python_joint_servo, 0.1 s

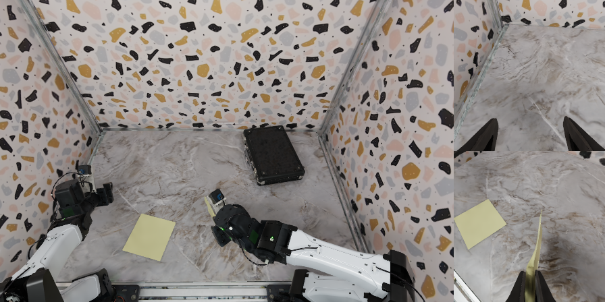R joints 65 62 49 -30 19 20, 183 -43 196, 59 48 -65, 61 -79 -3, 8. L joints 17 63 27 5 8 6, 329 384 135, 85 12 -52, 14 -99 0, 70. Camera -125 -54 887, 64 -2 -77, -1 -100 2
right.servo_j([1.136, 1.084, 0.849, -0.532, 0.335, 0.344])
right.gripper.move(0.008)
left.servo_j([0.300, 1.099, 0.468, 0.084, 0.135, 0.105])
left.gripper.move(0.070)

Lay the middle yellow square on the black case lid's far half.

right.servo_j([0.995, 1.136, 1.057, -0.732, 0.302, 0.286])
right.gripper.move(0.000)
